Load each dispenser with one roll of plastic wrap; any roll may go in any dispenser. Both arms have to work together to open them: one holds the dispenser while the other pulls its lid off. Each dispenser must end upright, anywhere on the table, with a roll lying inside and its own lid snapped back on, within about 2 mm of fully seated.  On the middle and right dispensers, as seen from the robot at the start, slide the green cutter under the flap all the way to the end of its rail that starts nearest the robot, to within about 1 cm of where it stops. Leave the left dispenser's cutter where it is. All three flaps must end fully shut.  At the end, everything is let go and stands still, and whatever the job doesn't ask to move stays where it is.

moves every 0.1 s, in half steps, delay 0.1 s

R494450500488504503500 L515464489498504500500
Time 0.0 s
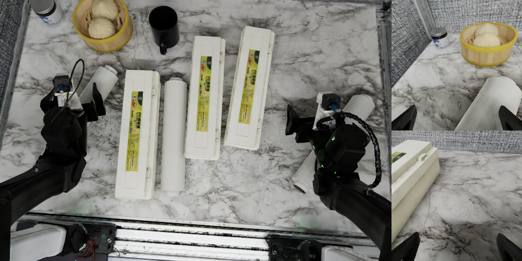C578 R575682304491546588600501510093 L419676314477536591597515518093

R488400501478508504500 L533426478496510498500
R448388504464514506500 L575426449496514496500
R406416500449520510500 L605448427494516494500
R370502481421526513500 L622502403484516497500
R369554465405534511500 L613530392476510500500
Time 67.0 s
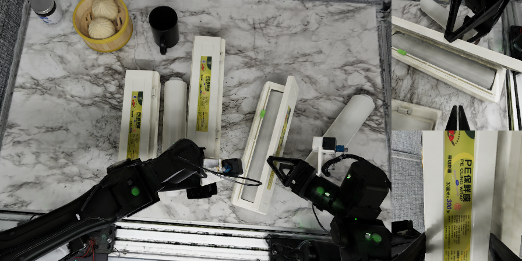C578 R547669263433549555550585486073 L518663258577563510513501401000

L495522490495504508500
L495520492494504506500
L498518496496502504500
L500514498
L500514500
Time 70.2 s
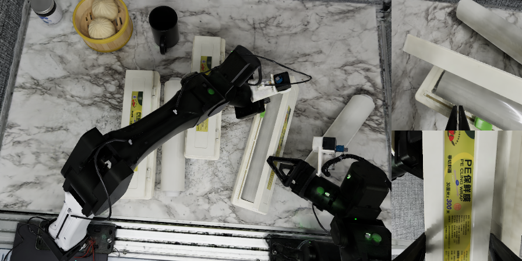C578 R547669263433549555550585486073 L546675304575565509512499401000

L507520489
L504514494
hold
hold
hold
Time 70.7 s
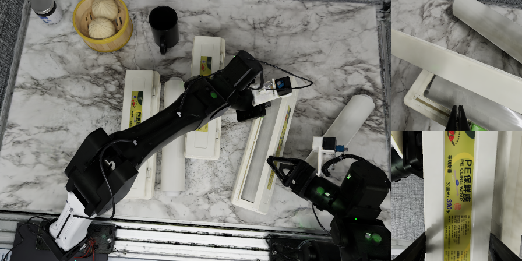C578 R547669263433549555550585486073 L548677303575566507511498401000

L498506500
L496512498
L496506494502496500500
L495502488502494498500
L486502471502492502500
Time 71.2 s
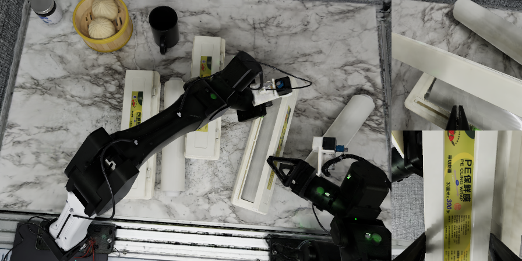C578 R547669263433549555550585486073 L548677303577563508511499401000

L479500455500492504500
L471500432498492506500
L466500420496494506500
L464498408496496506500
L463498402496496506500
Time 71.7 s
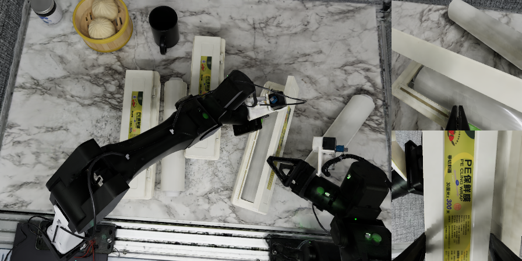C578 R547669263432549555550585486073 L546677296578561512515501401000

L461498396496496506500
L459498393496496506500
L459498393496496506500
L459498397496496506500
L459498403496496506500
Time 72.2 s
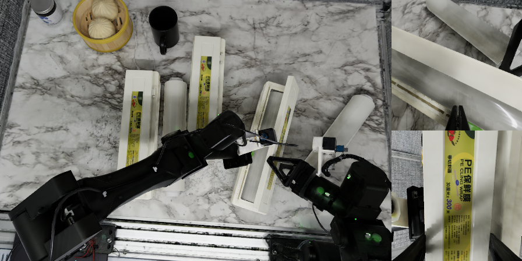C578 R547669263432549555550585486073 L538677273577562512515500401000

L462498408496496506500
L464496416496496506500
L465496424498496504500
L468498436498496504500
L468500444498498506500
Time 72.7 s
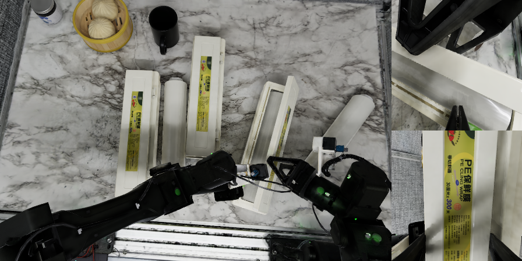C578 R547669263432549555550585486073 L533677257577563511514499401000

L473500456498498506500
L475500462498500506500
L478500469498502506500
L478502473498504506500
L479484493498504506500
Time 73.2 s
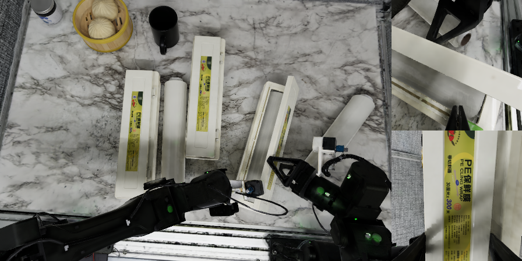C578 R547669263432549555550585486073 L530677249576564510514499401000

L481468509498502506500
L466452524498502506500
L452436537
L447426546
L449424542504504496500
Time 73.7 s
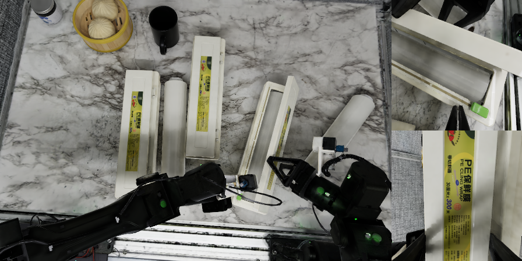C578 R547669263432549555550585486073 L524675252573567509515497401000

L462436525506508496500
L469446514504508498500
L482458503504508498500
L492460503506506498500
L498460504506504496500
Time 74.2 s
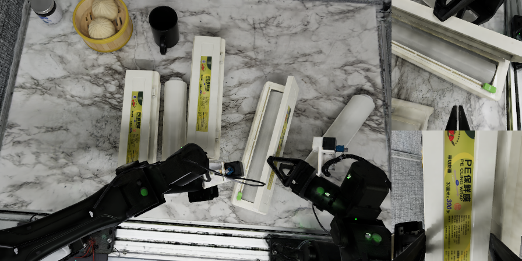C578 R547669263432549555550585486073 L518670256573568507514496401000

L500458506506504494500
L502458506508502493500
L503458508507502491500
L503462508508502493500
L500476506504500496500
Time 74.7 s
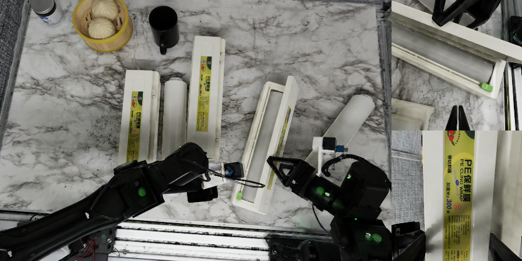C578 R547669263432549555550585486073 L518667256574567507512498401000

L500492502
L498504498
L498506498
hold
hold
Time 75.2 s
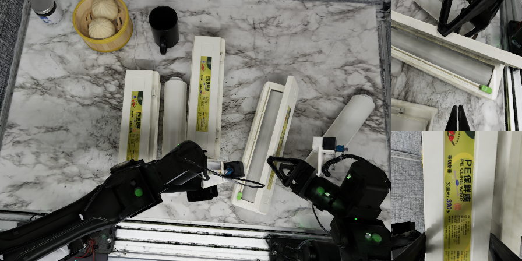C578 R547669263432549555550585486073 L518665257575566508512499401000

hold
R512520499489512479490 L464498506500500500540
R526538498477522457490 L429494515500498500540
R528540500471522432490 L399490515500500500540
R532542502468524414490 L392494503498504502540
R530540502469520404490 L432508469498482502540
R530536500471518402490 L468522440496458504527
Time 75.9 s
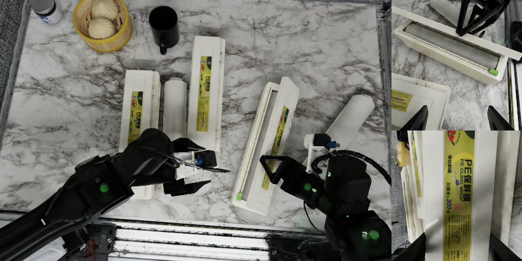C578 R545671264450571550572566478073 L504660262577563513517501401075

R528532500476514407490 L493530422496436502511
R526528498478510413490 L500520446500416498500
R522524496483508427490 L496514474504398496500
R520522497486506441490 L491510489506388494500
R518516497491504457490 L485508491507384491500
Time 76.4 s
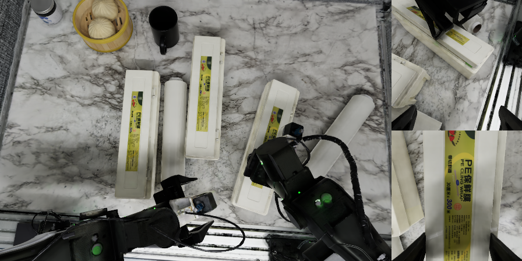C578 R543675264490592537593522471073 L504663242570565528537500407093

R514512497494502466490 L483502491511382491500
R506510500496498478490 L479494487515384489500
R500508502497496486490 L473494484517384489500
R500506502499496492517 L463498483519388491500
R500504502500496494517 L455498481522390494500
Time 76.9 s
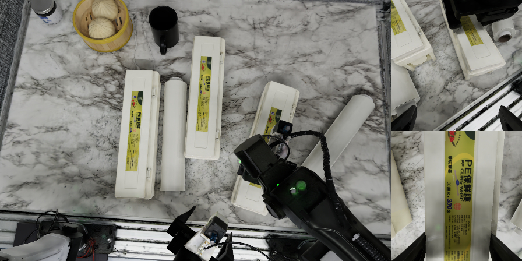C578 R542676264506594533596504471075 L509665229540565564585500447093

R494460506502494496513 L448496496522416498500
R483412519508490501500 L445492510522444502500
R447408550512484505500 L442486524522468506500
R419426574517480507500 L454484525523484508500
R394464592515478507500 L471486520521494509500
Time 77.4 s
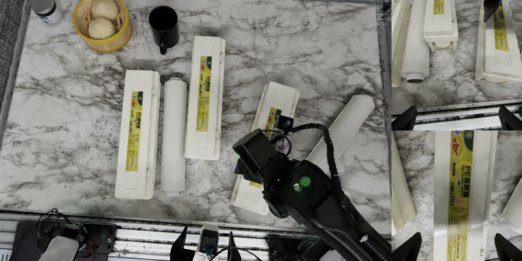C578 R542669264508595530596500473089 L507666225515563576599496484093

R383484602515478507500 L481486515519498509500
R371482613519478513500 L485488515519500509500
R362474620525476518500 L487492511515502509500
R369470611525478518500 L492496507511502507500
R380470598523480518500 L494500504506502506500
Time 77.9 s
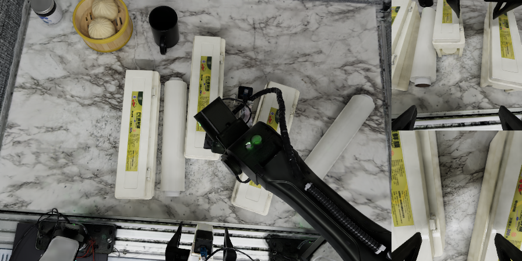C578 R522669282505594533599500486089 L504664227511559580599498488093

R401472581519484517500 L496502502504502504500
R416474566517486517500
R437474546515488515500 L498504500
R450476534513490515500 L498504500
R458476525513492513500 L498504500
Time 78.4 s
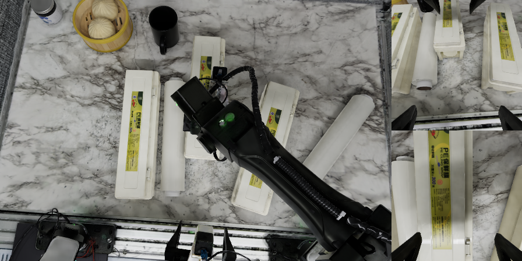C578 R512669292501593537600502492089 L504664228511556582599500487093

R460476525513494513500 L498504500
R460474525513494515500 L498504500
R462476525513494515500
R465478522511496513500
R475486518509498509500
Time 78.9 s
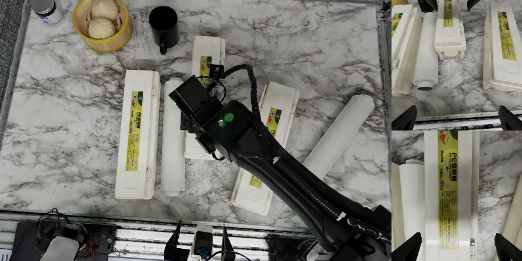C578 R509667294497592539600505494089 L503664228511556582599500487093

R485492511504498506500
R494500504
hold
hold
hold
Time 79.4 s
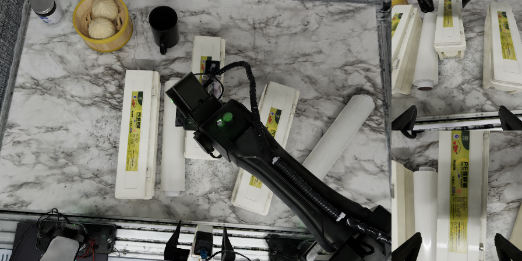C578 R506666296494591542600509496089 L503664228511556582599501487093

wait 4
R506518506496502496500
R511536511493504492500
R513552515491506491500
R513554515489506491500
R511542515491506493500
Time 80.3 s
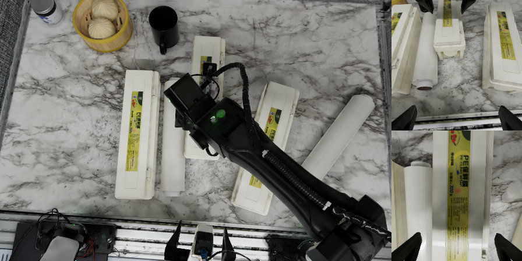C578 R506672296497593538600505495089 L503664228511556582599500487093

R509528513496504494500
R507520508496502496500
R506520504496502496500
R506522504496502496500
R506526504496502494500
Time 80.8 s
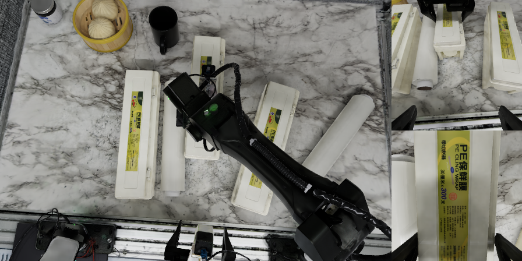C578 R507679297501594534600501494089 L503664228511556582599500487093

R506518504
R504508506
R504500506
R504496506
R506498506
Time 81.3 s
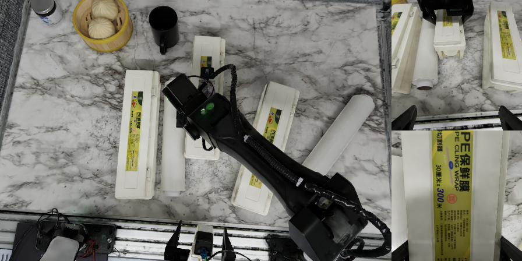C578 R507682297503595532600499494089 L503664228511557582599500487093

R506498504
R506498504
R506498504
R504498504
R504498502
R504498502
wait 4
R502500500500502500480
R504500500500502500480
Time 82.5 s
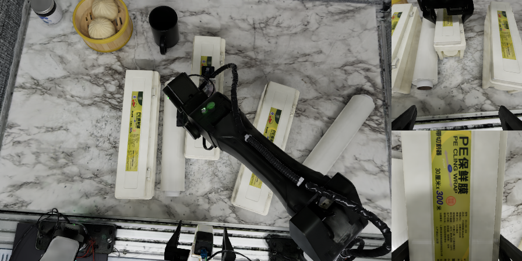C578 R507681298503595532600499494086 L503664228511557582599500487093

R502500500500500500487
R502500500500500500487
R501484488500500500487
R500468476
R508470435500506500490
R513468397502512500490
R521470364502516502490
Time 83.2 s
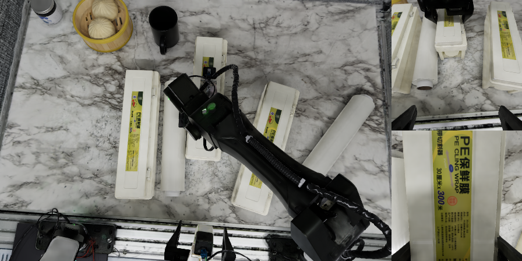C578 R508681295504595532600498492083 L503664228511557582599500487093

R516470357504518504490
R517476371506520506490
R518482386508522505490
R517496429508520505490
R514506465508516505490
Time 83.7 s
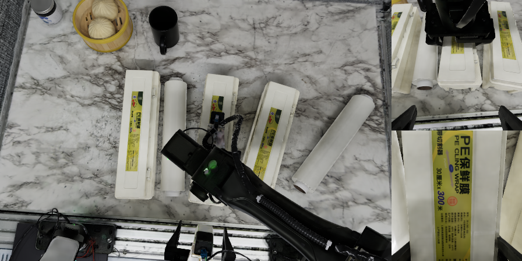C578 R512680267508595529599496486083 L503664228511557582599500487093

R508504493508512505490
R504500498508508503490
R504496498506506504490
R506496496504506502490
R506496498504504502490
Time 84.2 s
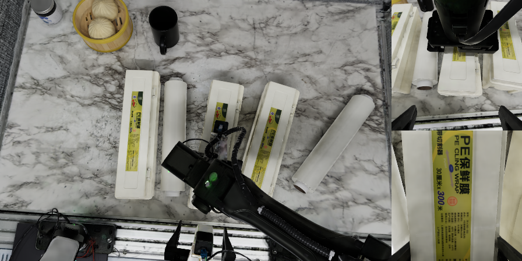C578 R512681265508595530598498481083 L503664228511557582599500487093

R506496496
R504496498
R504496500
R502496502 L500536498502508500500
R500496502 L500572498506516500500
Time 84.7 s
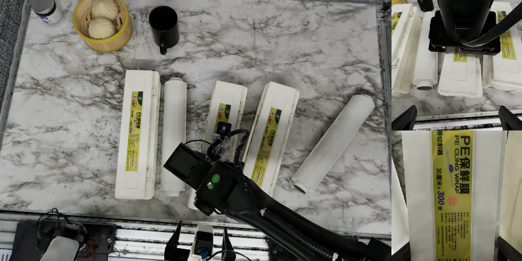C578 R513681264508595531598499478083 L503665228511557582599500487093

R500496502 L502600502510524499500
R500496502 L516604499509528491500
R500496502 L530588498509528485500
R500496502 L538574495509526483500
R500496502 L540554493509522483500
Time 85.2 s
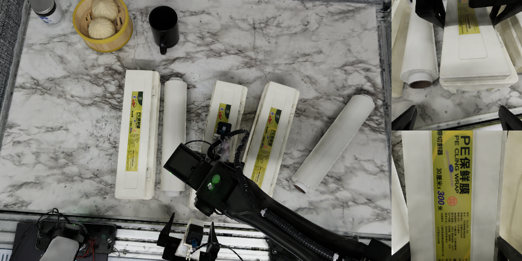C578 R513681264508595531598499479083 L498684230518555582597506475093

L536544494509518485500
L530528496507512489500
L524514496507508491500
L520504497508506493500
L514502499508504495500
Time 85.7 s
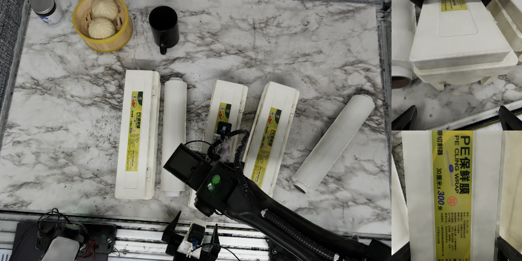C578 R513681264508594532598499479083 L501691229527553580594501467093

L508502501508502499500
L506502502508502499500
L504502502506502500500
L504500500
hold
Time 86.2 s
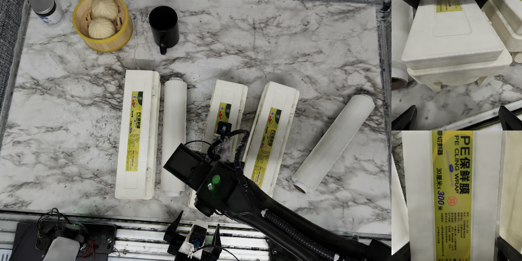C578 R513681264508594532598499479083 L502691229529551581594501466093

hold
hold
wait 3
L505508510500494502500
L509512521500490504500
L515512539500484502500
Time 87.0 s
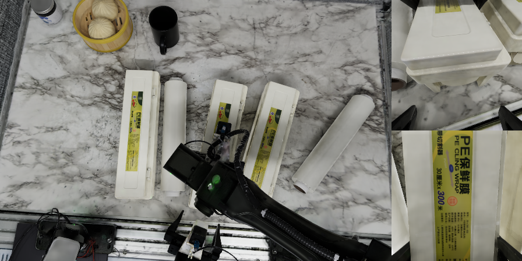C578 R513681264508594532598498479083 L502691229529550582594501466093

L518504553498478498500
L520498553498478494500
L521498545498482494500
L516498525498488496500
R498502496 L511496517498492496500
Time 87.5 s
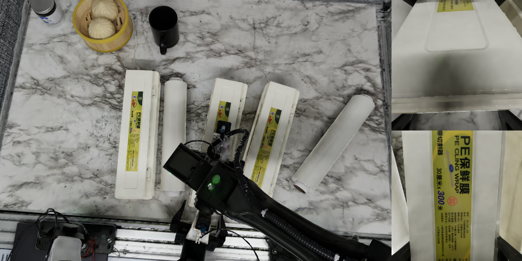C578 R514680265509594534598498480083 L504694237519550585597503476093

R495504492 L509494511498494496500
R495506490494502504490 L507494512498494496500
R495506492494502502490 L507494512498494496500
R495504492494502502490 L507494512498494496500
R497504492494502502490 L507494512500494496500
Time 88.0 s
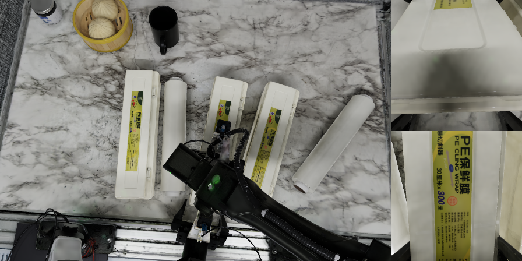C578 R514680266509593535598498480083 L505695237519550585597503477093

R497506492 L505494510
R495506488494500502490 L504494506
R495506488494500502490 L504494504
R495506488494500502490 L500490472502510496500
R495506488494500502490 L496486440502522496500
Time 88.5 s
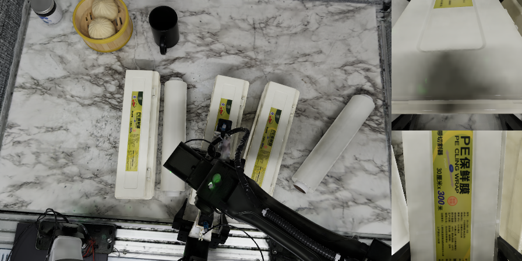C578 R514680267510593536598498479083 L505695238517551584598503478093

R495506488494500502490 L499490462502514496500
L502492494500502496500
R507498512506500496490 L506494524500490494500
R507498512506500496490 L510496533500488494500
R507498512506500496490 L509498513500494496500
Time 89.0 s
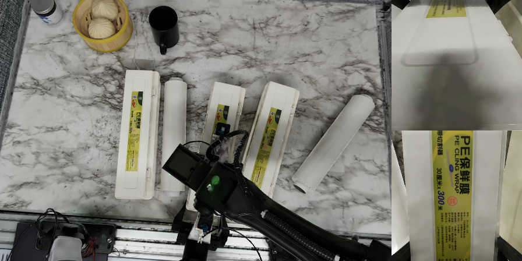C578 R512681263506595530598500479083 L506694238518550585598502478093

R507498512506500496490 L506504498
R505500508506500498490 L501504490
R505500508 L501502490
R505500508 L501502490
R506500506 L501502490
R506500506 L501502490
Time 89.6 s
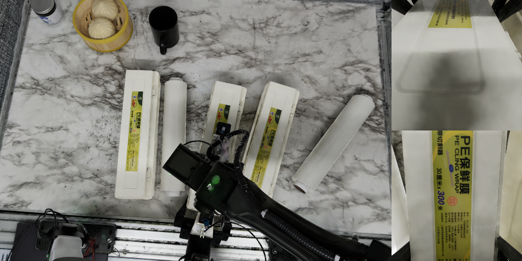C578 R513681264507595531598500479083 L506694240516550585598500481093

R506500504 L501502490
R504502504 L499502492
L500502494
hold
hold
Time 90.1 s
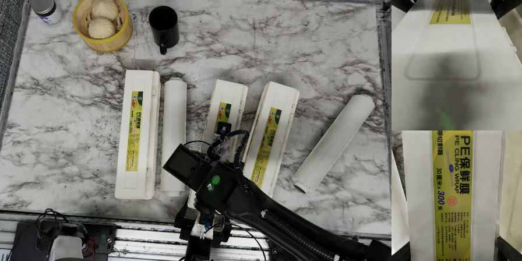C578 R513681264508594532598499478083 L507694239517550585598500480093

hold
L498502500500500500475
L498502500500500500475
L500502500500500500485
L500502500500500500485
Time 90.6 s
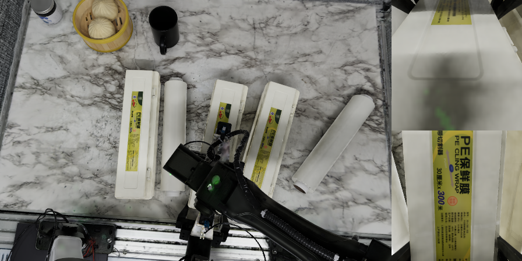C578 R513681264508594533598499479083 L506694239517550585598501480084

R496488504502500502490 L496510496496500502485
R493478509504500504490 L494518494492500505490
R489468513508500505490 L489528493488500507490
R487456517511500507490 L487536491487502509490
R487458517511500507490 L487536489487502509490
R487458517511500507490 L487536489487500509490
R493456511504500504490 L487536489485500509490
R500454504498498500490 L487536489485500509490
R496456504 L494518494492500505490
R494460504 L498500498498500500490
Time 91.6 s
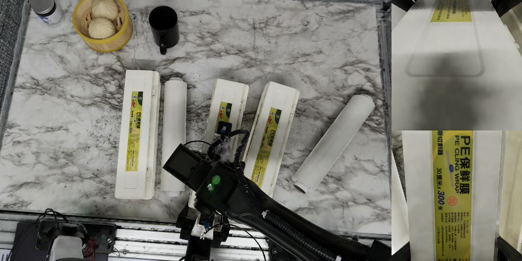C578 R514680264509594533598498478083 L507693239517549586598500480084

R494470502 L498500498496500502514
R494474502 L496502496494500502511
R492464503 L490502477494508502509
R492456505 L485500457494516504500
R494462502 L482492443494520502500
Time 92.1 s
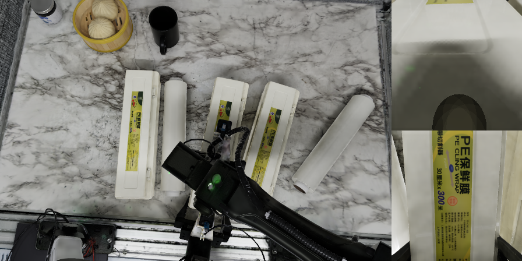C578 R513676265509594532598498479083 L506694238519547586598501478093

R498476500 L486478441492522499500
R502488498 L495474460492514495500
R502492498 L495482482492506497500
R498492500 L496492496492500499500
R498492500 L494496500494500500500
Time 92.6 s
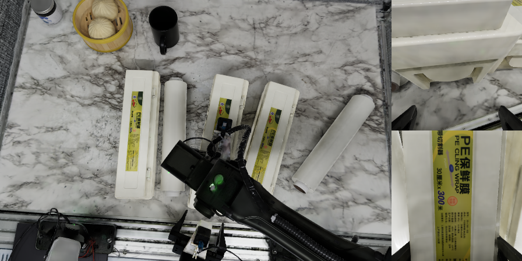C578 R513673265508594533598499480083 L505692230529547583594500467093

R496492502 L494498500494500500500
R496494502 L496496500494500500500
R498496500 L498496498494500500500
L500496498
hold
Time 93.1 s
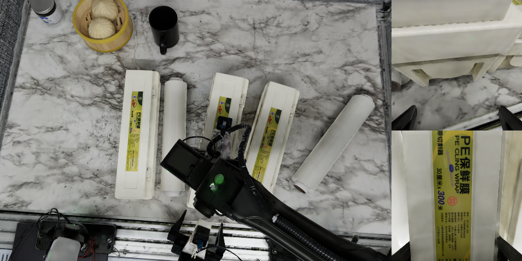C578 R513672265508594533598499480083 L504691229529549582594500467093

hold
hold
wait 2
R498516496
R495532492
R497544490
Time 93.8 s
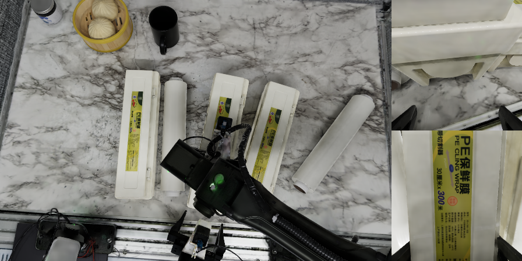C578 R513672265508594533598499480083 L504691229529550582594500467093

R499554490
R499550492 L503506508500496502500
R496544494 L503512514500494502500
R494536494 L508512532500488502500
R496530494 L513514541500482500500
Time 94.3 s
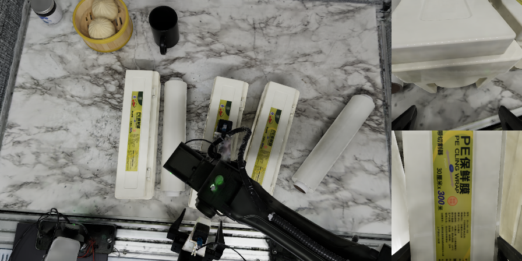C578 R513677265507594533598500480083 L504691231527550582595501469093

R497528492 L519516543500482500500
R499528492 L519518539500484500500
R501528490 L513516521500492500500
R501528490 L511512507
R501526490 L510510497
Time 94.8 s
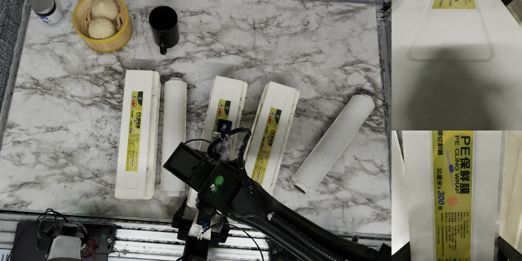C578 R513678265507594534598501480083 L505692239518550585598500479093

R500520494 L510510495
R500512496 L510510495
R502510496 L510510495
R502508498 L510510495
R500508498 L510506495
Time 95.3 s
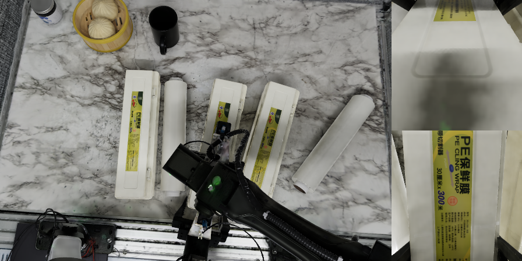C578 R513680264507594533598500479083 L505693239517550585598501479093

R500506498 L506502496
R500506498 L504500498
R502504498
hold
R502494500
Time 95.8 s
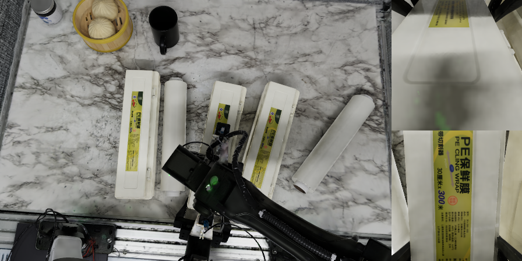C578 R513681264508594532598499479083 L506694239518550585598500479093

R502494500
R502494500 L500500500500500502475
R502494500 L500500500500500500475
R500494500 L500500500500500500485
R500494500 L502502500500500500485
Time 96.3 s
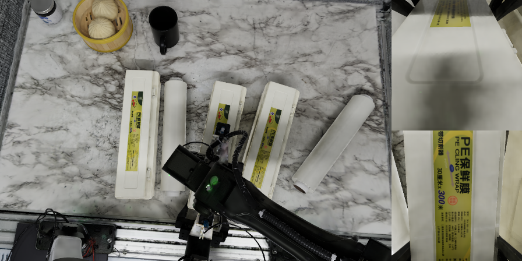C578 R513681264508594532598498479083 L506694239517550585598501479084

R495476510506500504490 L496514496494500502485
R487458521513500507490 L491528491488500507490
R480440531519500513490 L485542489485500511490
R473422542525500516490 L479556489479498515490
R475424540525500516490 L479554489481498513490
R475426538523500514490 L481552487479500513490
R490442523511502509490 L479552485479500513490
R505454508498502500490 L479552485477500514490
R503458508 L489524491488500507490
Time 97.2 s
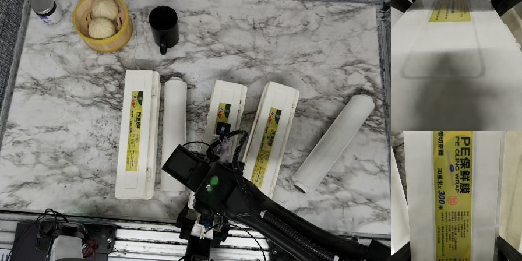C578 R513680264509594533598498479083 L507694239517549586598501480084

R501464508 L500496496498500498490
R499470510 L500498496
R499472510504500504490 L498500496
R497474510504500504490 L498500496
R497480508 L498500496
